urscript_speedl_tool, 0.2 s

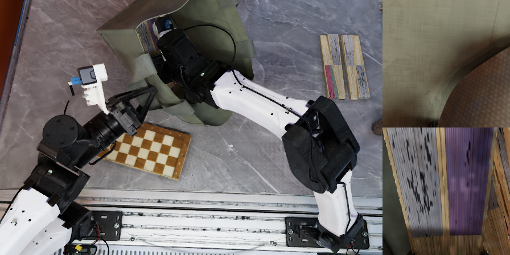R -88 710 416, -50 64 59, 85 23 47, 48. L -89 566 260, 72 2 69, 45 -77 -44, 18. Camera 817, -1 95 31, 100 1 0

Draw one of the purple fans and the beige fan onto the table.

speedl(in_tool([0.022, 0.013, -0.110, -0.14, -0.07, 0.64]), a=5) # right
rq_move(242) # right
speedl(in_tool([0.000, 0.000, 0.000, 0.00, 0.00, 0.00]), a=5) # left
rq_move(255) # left
